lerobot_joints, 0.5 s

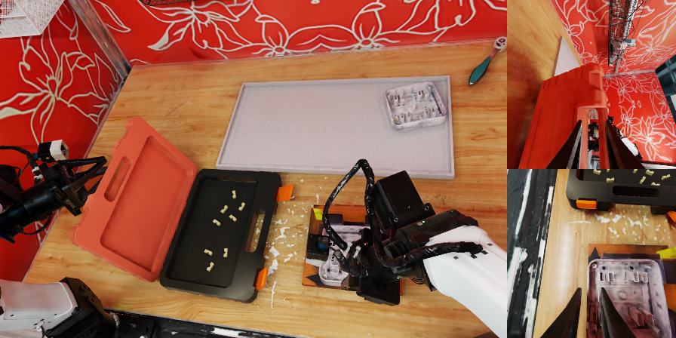R joints 29 65 24 -31 -31 -58, 140 -131 47, 1 59 -80, 100 1 1, 27. L joints 44 70 36 -44 82 -3, 250 309 195, 70 -70 -13, -1 -19 98, 32. Camera -92 -191 705, 53 32 -79, 19 -95 -26
{"right_j1.pos": 28.6, "right_j2.pos": 64.7, "right_j3.pos": 24.3, "right_j4.pos": -30.5, "right_j5.pos": -31.2, "right_j6.pos": -58.3, "right_grip.pos": 29, "left_j1.pos": 43.9, "left_j2.pos": 69.7, "left_j3.pos": 35.9, "left_j4.pos": -44.2, "left_j5.pos": 82.0, "left_j6.pos": -3.5, "left_grip.pos": 34}

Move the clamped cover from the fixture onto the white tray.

{"right_j1.pos": 27.8, "right_j2.pos": 66.4, "right_j3.pos": 22.5, "right_j4.pos": -28.7, "right_j5.pos": -33.4, "right_j6.pos": -59.6, "right_grip.pos": 30, "left_j1.pos": 43.9, "left_j2.pos": 69.7, "left_j3.pos": 35.9, "left_j4.pos": -44.2, "left_j5.pos": 82.0, "left_j6.pos": -3.5, "left_grip.pos": 35}
